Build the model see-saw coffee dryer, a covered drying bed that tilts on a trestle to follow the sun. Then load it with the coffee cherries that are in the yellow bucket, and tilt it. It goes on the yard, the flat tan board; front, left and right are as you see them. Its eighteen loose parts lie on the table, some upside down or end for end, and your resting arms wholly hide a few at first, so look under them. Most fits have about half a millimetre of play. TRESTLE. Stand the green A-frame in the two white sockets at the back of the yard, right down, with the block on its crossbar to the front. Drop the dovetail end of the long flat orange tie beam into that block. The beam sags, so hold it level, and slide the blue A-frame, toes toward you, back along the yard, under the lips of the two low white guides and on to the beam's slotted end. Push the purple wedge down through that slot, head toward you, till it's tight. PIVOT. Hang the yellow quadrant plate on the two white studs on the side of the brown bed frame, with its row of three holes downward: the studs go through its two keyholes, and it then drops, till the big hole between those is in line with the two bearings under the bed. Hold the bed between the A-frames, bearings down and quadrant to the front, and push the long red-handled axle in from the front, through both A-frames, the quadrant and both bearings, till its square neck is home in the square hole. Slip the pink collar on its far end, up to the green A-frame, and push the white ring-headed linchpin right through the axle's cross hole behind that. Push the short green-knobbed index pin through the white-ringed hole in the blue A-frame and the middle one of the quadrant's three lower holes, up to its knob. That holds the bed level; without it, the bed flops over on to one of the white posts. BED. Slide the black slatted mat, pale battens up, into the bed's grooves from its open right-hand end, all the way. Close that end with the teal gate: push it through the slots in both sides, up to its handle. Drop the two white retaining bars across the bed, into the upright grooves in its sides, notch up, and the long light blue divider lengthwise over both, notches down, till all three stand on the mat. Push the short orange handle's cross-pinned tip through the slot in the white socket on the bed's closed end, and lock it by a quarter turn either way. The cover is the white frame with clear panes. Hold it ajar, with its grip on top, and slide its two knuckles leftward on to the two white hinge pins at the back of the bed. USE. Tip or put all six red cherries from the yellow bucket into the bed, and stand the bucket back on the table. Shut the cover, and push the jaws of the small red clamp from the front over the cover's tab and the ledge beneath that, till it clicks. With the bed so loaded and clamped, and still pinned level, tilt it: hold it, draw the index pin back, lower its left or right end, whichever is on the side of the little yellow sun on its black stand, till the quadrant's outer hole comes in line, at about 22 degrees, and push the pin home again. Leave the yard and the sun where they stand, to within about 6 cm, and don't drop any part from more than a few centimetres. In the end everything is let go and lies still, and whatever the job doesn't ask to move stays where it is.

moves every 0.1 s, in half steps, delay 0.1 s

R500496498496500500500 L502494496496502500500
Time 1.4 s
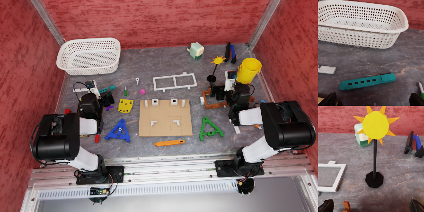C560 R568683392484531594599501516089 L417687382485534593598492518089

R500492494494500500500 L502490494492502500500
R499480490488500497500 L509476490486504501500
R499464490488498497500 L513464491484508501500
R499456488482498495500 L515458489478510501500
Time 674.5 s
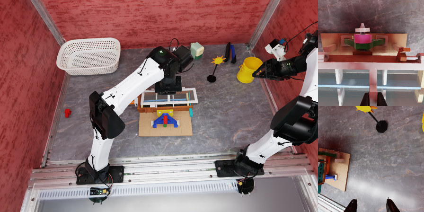C560 R592646372454582534589542518033 L503663360505598518600495502008

L494496498
L492496498
L492496498
L490496497
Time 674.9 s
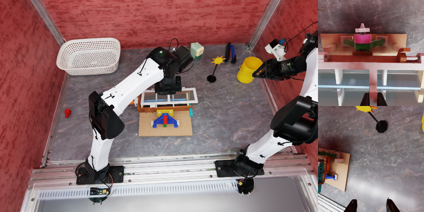C560 R592646372454582534589542518033 L503664360505598519600494502008

L490496497
L488496497502498502493
L488496495
L484496497500498504493
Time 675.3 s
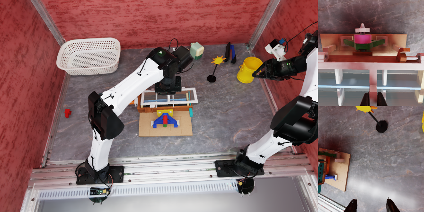C560 R592646372454582534589542518033 L503664360505598519600494502008

L482496497
L478496497
L476496497
L474498496
L472496496
L468498496
L466498496
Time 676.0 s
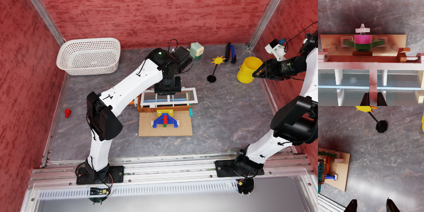C560 R592646372454582534589542518033 L502664360506598520600494502008

L462498496498498506493
L460498496498496506493
L460498496496496506493
L500500500500500500493
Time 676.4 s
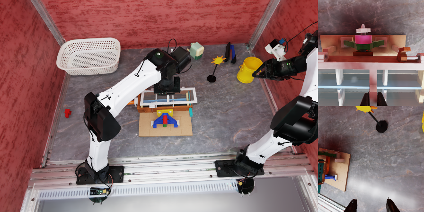C560 R592646372454582534589542518033 L502663360507597521600492502008

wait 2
L496500502
L496498502496500504493
L500498502494500506493
L500500502494500506493
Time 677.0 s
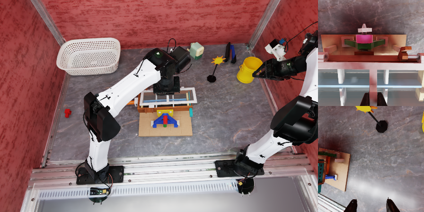C560 R592646372454582534589542518033 L502663360507598521600493502008

L498502498
L496500496
hold
hold
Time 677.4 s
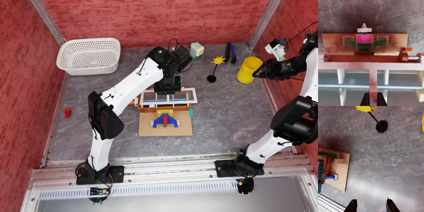C560 R592646372454582534589542518033 L502663360505598519600495502008

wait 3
L498500502
hold
L496500502
L494500500
L490500499
L488502499500498500493
L484502499
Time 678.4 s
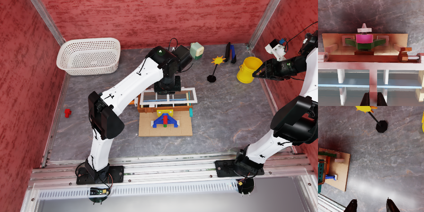C560 R592646372454582534589542518033 L502663360504598518600495502008

L484498499500498502493
L500500500500500500493
hold
hold
hold
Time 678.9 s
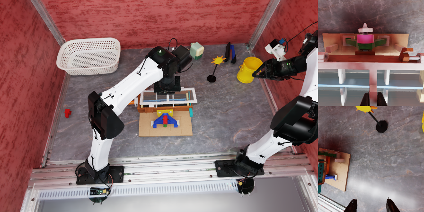C560 R592646372454582534589542518033 L502663360504598518600495502008

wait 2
L498498500502502496493
L496498500
L494498500
L494498500
L494498500
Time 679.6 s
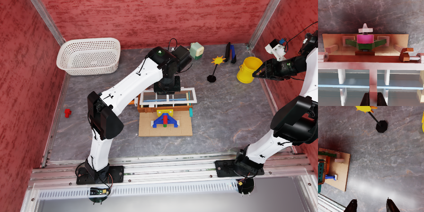C560 R592646372454582534589542518033 L502663360505598519600495502008

L494498500
L494498498
L494498498
L496498498
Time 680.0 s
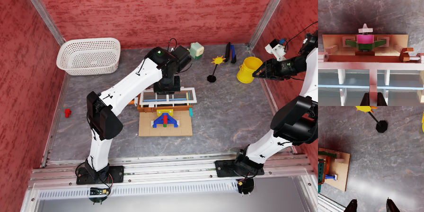C560 R592646372454582534589542518033 L501663360505598520600494502008

L496498498
L496498498
hold
hold
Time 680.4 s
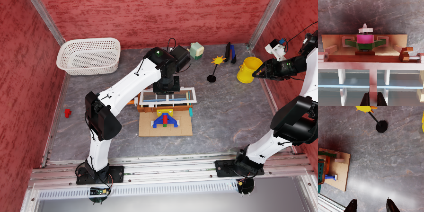C560 R592646372454582534589542518033 L501663360506598520600493502008

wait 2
L498498498500500504493
L500498496
L500496498
L498496498500500504493
L496496500
L496496502
L496498502
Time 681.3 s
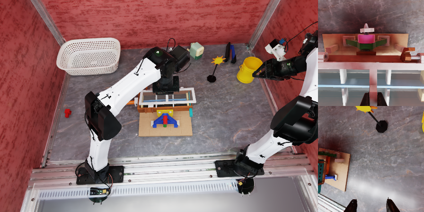C560 R592646372454582534589542518033 L501663360506598519600494502008

L496498502
L496496502
L494496502502500504493
L492496502
L490498501
L486498501
L484496499
L484498499
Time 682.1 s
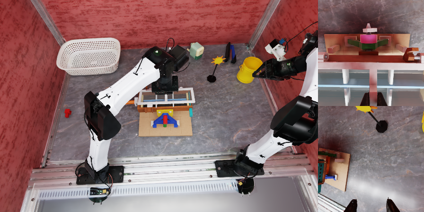C560 R592646372454582534589542518033 L500663360505598519600494501008

L488498501
L492498502
L494498502
L496498502
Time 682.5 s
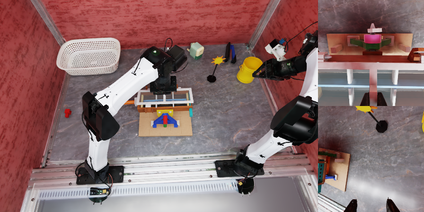C560 R592646372454582534589542518033 L498663360505598518600495501008

L496498502
L496498502
L496498502
L496498502
L496496502
L498498500
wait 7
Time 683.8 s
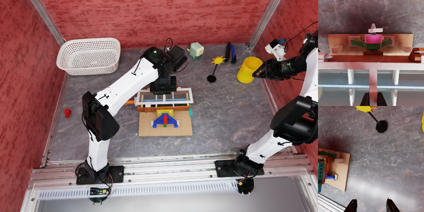C560 R592646372454582534589542518033 L498663360504598519600495501008

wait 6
R498480502504498498500
R496458504508496494500 L500500498500500502493
R480430499521486481493
R464416494530476470493
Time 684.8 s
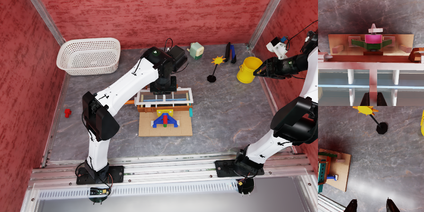C560 R592642372455582536589540519031 L498663360504598519600496502008

R428434460531456458500
R402444428529442450500
R397478406521436449500
R410512398511436453500
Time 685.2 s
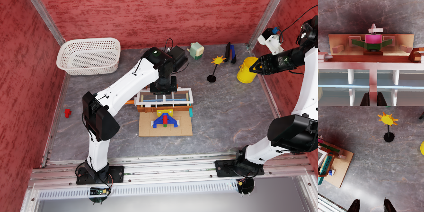C560 R579631366462583541588519544026 L498663360503598519600496502008

R433548406501440456500
R451562417497442456500
R464566426494444458500
R472564430496444458500
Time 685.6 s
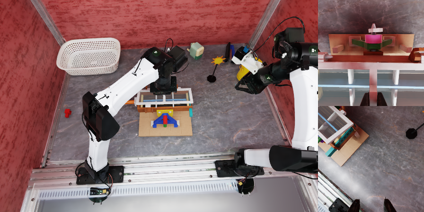C560 R565635350466589530570503571026 L498663360503598519600496502008

R482564437496446458500
R488566439496448460500
R495564446496450460500
R501562450498452458500
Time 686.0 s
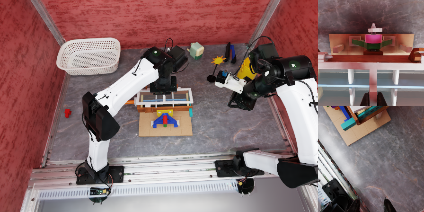C560 R559645337476596517545496589026 L498663360503598519600496502008

R504558458500452458500
R508556464502454458500
R505552484510456461500
R500548498516458463500
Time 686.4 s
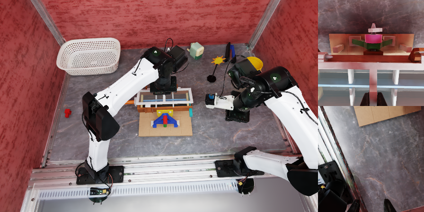C560 R557655328491599510519492598026 L498663360503598519600496502008

R489542515526460467500
R482538525532460472500
R472532532538464474500
R466528538539466478500
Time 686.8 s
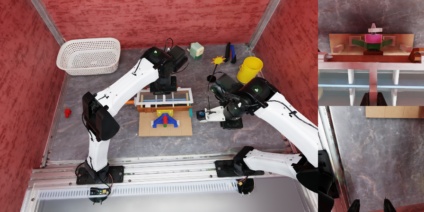C560 R555662327503599516493484598026 L498663360503598519600496502008

R455522541545470483500
R449518545547474487500
R439512544549478493500
R435506544550482497500
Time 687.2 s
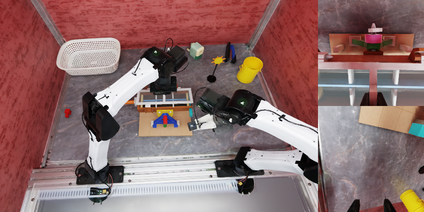C560 R549666329506595532474471592026 L498663360503598519600496502008

R431500542550488503500
R430494538550492507500
R426488536549496513500
R424482534549496517500
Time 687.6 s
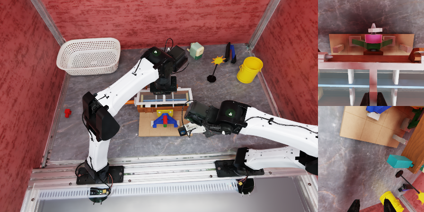C560 R539667332501586550463453580026 L498663360503598519600496502008

R424478530549500523500
R424472528546502527500
R424470526544506531500
R426466524542508533500
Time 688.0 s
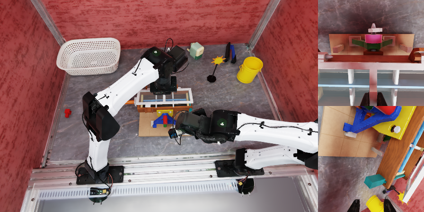C560 R526665334490573567464434566026 L498663360503598519600496502008

R433466522538510534500
R437466522536510534500
R444468525532512534500
R448470527528512534500
